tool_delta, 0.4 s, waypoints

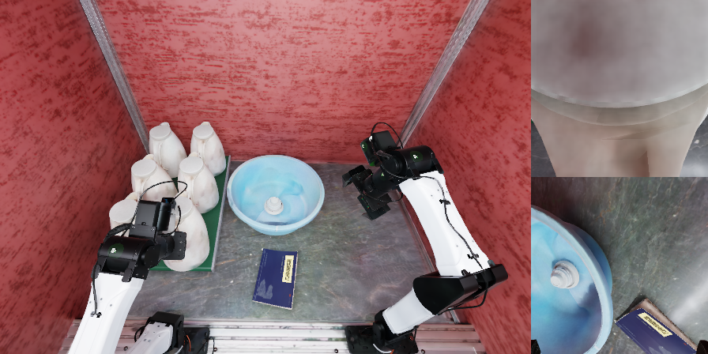R 282 567 433, -8 95 32, 47 31 -82, 89. L -232 628 318, -4 85 52, 100 4 2, 24. Camera 867, 2 74 67, 100 -3 0

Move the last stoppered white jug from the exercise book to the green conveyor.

R499500500500500499501 L525499497494514501476
